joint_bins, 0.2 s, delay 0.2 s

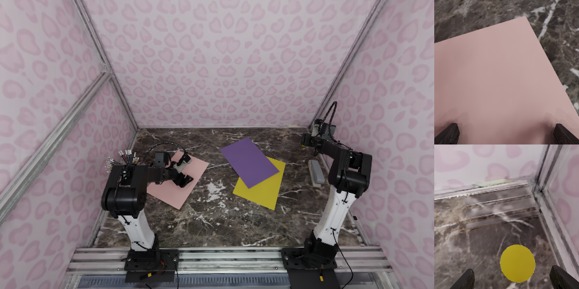R joints -19 127 90 -1 -7 -6, 578 -481 82, 77 -14 -62, -18 -98 0, 65. L joints -1 105 47 0 31 38, 386 213 16, 44 -52 -73, -74 -67 3, 87. Camera -114 64 847, 65 -2 -76, -1 -100 1

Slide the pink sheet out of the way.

129 125 129 125 128 129 188 126 140 142 132 120 115 253
